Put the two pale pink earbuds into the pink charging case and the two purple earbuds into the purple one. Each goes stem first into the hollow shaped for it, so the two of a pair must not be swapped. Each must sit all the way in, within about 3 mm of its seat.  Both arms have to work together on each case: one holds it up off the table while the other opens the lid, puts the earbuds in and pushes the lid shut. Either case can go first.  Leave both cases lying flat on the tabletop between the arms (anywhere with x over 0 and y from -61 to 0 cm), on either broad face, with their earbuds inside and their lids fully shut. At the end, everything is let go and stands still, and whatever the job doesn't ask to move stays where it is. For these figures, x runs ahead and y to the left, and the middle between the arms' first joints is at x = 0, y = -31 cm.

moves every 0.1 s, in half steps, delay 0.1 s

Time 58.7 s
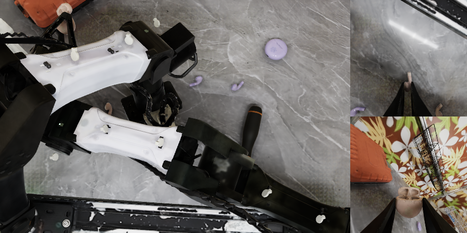C573 R453655347521502598552415490049 L494693305507595471408495461014

R485502487497498518490 L470432526534488532500
R481508485499496518490 L468426534536488530500
R475516480501496514490 L461420543538488527500
R468528476501494512490 L457416545538488525500
R466534474503494510490 L451412549538488523500
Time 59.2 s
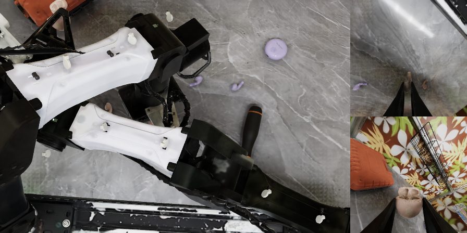C573 R451651347520503598564424490049 L490684311489599490412486454014

R468536476503492508490 L449410552538488521500
R475532482502494504490 L455424541529490516500
R477524486504494506490 L453426541527490512500
R477518486507494508490 L447424546527488512500
R479518485506494506490 L449426546527488508500
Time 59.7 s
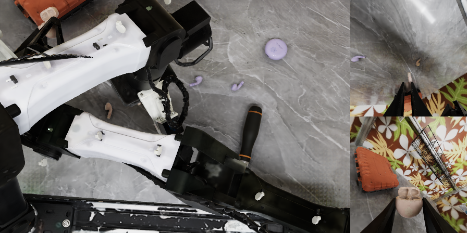C573 R447653344517502599570429490049 L483672319477597507417484447014

R479516485506494506490 L447422548528488506500
R479516485508494503490 L443420546528488506500
R481516487506494504490 L447426542526488506500
R483516489508494503490 L445424544528488504500
R483514489508492501490 L441424544528486504500
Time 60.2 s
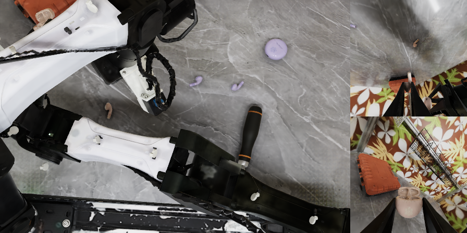C573 R446653343516499599574434488049 L475663328471594517421486440014

R483514489508492501490 L445428540526488502500
R485514491508492501490 L441426542528486502500
R485514491510492501490 L437424540528486502500
R485514491510492501490 L440430536526488502500
R485512493510490501490 L436428538528486500500
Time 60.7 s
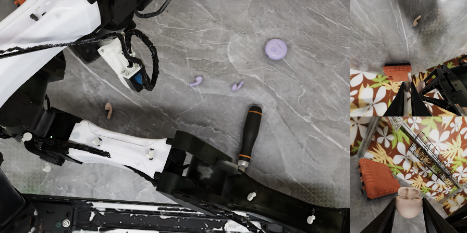C573 R445652343514494599577438485049 L464653337464590527428492431014

R488510495512490499490 L432426537530484500500
R488510497512490499490 L438430534528486500500
R490514499514490499490 L434428535530482500500
R490518501514490497490 L432428535532480500500
R492516503512492497490 L442438528528484498500
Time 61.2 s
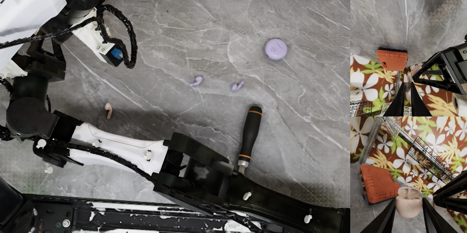C573 R444652343511488599580443484049 L452644343459585533437500422014

R494510504514490499490 L442440524532478498500
R494506504516490499490 L442440524534474496500
R494508502514492497490 L457446523532478494500
R494516504516492495490 L457450519534472494500
R494520504518490495490 L461454515536466492500
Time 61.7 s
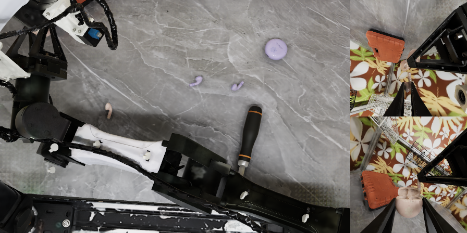C573 R444650343508481598583448483049 L441639347453581535449507415014

R492522505518490495490 L469464512534466492500
R492524505516492495490 L479470509532470492500
R492520503512494493490 L494482504526480494500
R490520499507494489490 L502492500522488494500
R490518499503496488490 L504498498518492495500
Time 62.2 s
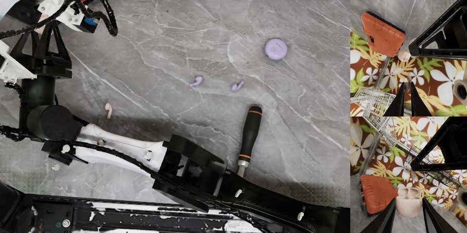C573 R445652344507474596585452481049 L437637348449578535463516409014

R490518499503496490490 L504496500516496497500
R490516499501496488490 L508490501516498495500
R490516499501496488490 L510488501516498495500
R492516499501498490490 L510492499516498495500
R496498500 L508492499516498497500
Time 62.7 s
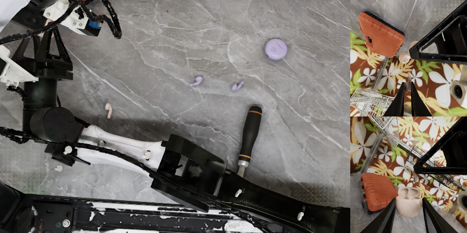C573 R444655344504473596584448482049 L438641347448578534465517408014

R498490500 L506492498514498497500
L506488500516498497500
R496516500 L504484502516500495500
R496520502 L504482502516500495500
R498514502 L502480502514500495500
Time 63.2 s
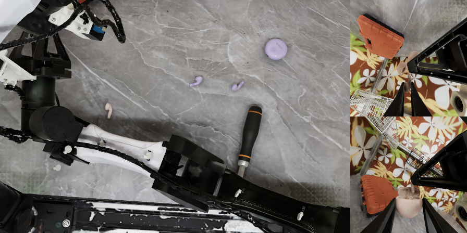C573 R444652344504472596584449481049 L439643346448578534465517408014

R500506502 L502480502514500495500
L502480502514500497500
R502494500 L502480502514500497500
R502494500 L502482502512500497500
R502494500 L500488502508500497500
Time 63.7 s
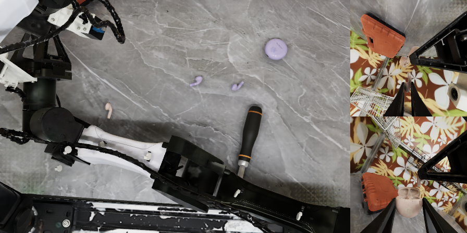C573 R443654344503472596583447482049 L439641346448577537465520409014

R502494500 L500498504
R502494500
R502494500
R502496500
R502496500
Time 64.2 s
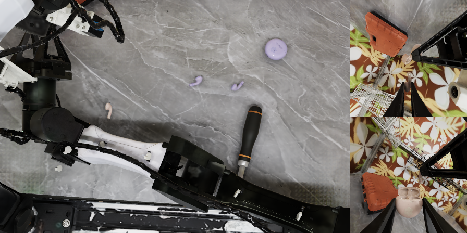C573 R443654344503472596583447482049 L439640346449577539465523409014

R502496500
R498492500501502492490 L492504501490502497500
R496490500503504484490 L484508503479506493500
R494490500504506476490 L482510503473510490500
R490504501504506470490 L482512507469514488500
R484524503502504468490 L492514503471514490500
R480530503502504464490 L500520500471516488500
